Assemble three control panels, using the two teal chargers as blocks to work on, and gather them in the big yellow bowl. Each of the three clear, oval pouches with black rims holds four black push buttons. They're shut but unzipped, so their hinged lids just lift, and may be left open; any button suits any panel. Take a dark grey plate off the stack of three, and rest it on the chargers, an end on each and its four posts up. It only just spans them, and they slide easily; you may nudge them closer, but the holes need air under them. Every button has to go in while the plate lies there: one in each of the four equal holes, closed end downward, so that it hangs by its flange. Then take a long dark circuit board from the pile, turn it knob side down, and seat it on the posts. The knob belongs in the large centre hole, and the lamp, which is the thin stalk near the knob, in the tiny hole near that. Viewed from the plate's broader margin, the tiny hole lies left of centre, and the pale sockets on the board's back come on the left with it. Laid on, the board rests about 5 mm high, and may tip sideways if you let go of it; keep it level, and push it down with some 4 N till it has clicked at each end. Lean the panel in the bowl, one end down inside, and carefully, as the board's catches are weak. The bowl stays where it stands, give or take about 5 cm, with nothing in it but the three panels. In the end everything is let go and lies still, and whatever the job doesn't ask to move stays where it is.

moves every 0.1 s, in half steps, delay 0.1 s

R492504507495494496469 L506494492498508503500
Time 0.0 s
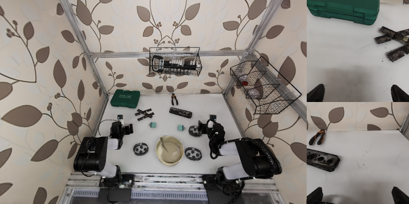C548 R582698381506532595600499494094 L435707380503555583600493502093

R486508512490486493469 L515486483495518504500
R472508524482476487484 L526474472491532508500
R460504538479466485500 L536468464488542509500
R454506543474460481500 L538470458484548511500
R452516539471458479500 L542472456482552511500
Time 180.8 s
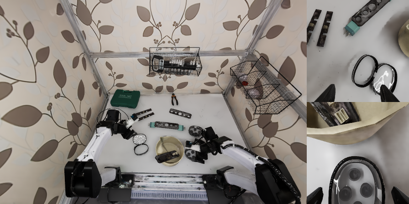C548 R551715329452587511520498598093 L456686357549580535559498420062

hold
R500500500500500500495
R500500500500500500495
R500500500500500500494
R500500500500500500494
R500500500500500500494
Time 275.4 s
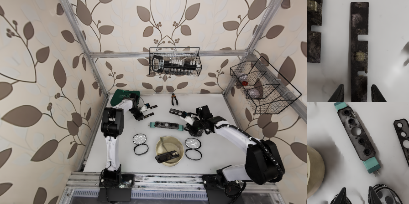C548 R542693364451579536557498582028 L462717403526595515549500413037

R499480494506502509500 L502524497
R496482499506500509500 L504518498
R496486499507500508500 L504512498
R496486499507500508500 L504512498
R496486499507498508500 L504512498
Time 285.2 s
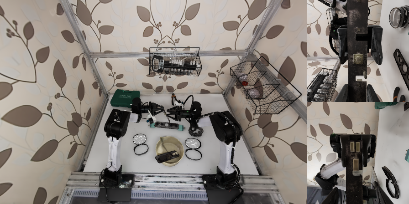C548 R510678385401502510502600500050 L507677393600501498499600500024

R486492499
R486494499
R492494501
R496492502
R501492506
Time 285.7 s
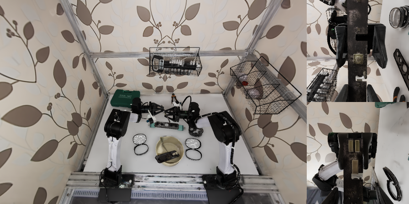C548 R507678384401503511503600500050 L507677393600501498499600500024

R501492506
R502492504
R502492504
R500492503
R500494503
R502494501
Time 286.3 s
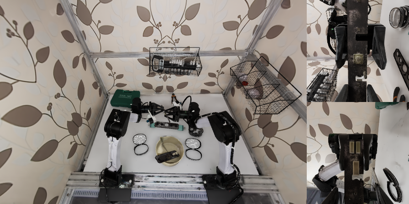C548 R507678384401502512502600500050 L507677393600501498499600500024

R500496500
R500496500
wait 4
R500498500502498501494
R500498500502498501494
R500498500500498500487
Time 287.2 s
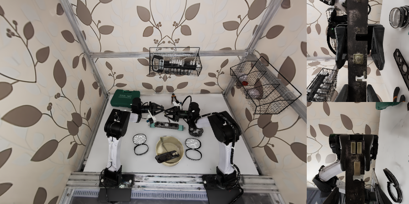C548 R507677384401502512502600501045 L507677393600501498499600500024

R500498500500498500487
R500500500500498500487
R500500500500498500487
R502500501500500500487
R502502501498500499489
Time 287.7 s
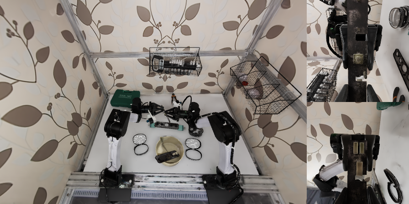C548 R507677385401501512502600501025 L507677393600501498499600500024

R502502501498500499494
R500502500498500499494
R500502500498500499494
R500502500498500499504
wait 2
L501500498500500500540
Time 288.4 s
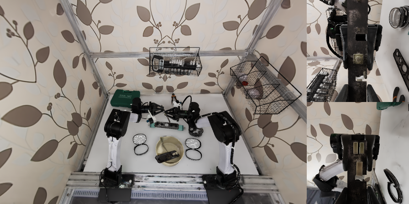C548 R507677385401502512502600501025 L507677393600501498499600500024

L501500498500500500540
L498500499500500500524
R500494500 L500500497
R500492500506500502500 L500500497
R500492500506500502500 L500500500
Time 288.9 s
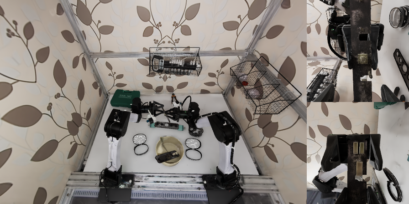C548 R507678385401503512503600498025 L507677393600501498499600500064

R500492500506500502500
R500492500 L476502492
R500494500 L451500486
R502502501509496494500 L430506481486494505500
R504510501513492489500 L416512483476490509500
